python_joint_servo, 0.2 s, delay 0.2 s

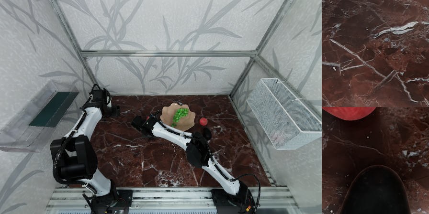R joints 57 148 135 -66 21 59, 349 115 42, 40 -4 -91, -7 -100 2, 54. L joints 10 98 79 -39 0 0, 433 371 156, 52 8 -85, 15 -99 0, 81. Camera -50 60 798, 64 0 -77, 0 -100 0
right.servo_j([0.994, 2.578, 2.360, -1.158, 0.371, 1.022])
right.gripper.move(0.054)
left.servo_j([0.166, 1.717, 1.384, -0.676, 0.002, -0.004])
left.gripper.move(0.081)

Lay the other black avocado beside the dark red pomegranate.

right.servo_j([0.996, 2.653, 2.443, -1.168, 0.373, 1.026])
right.gripper.move(0.038)
left.servo_j([0.165, 1.704, 1.384, -0.663, 0.000, -0.002])
left.gripper.move(0.082)
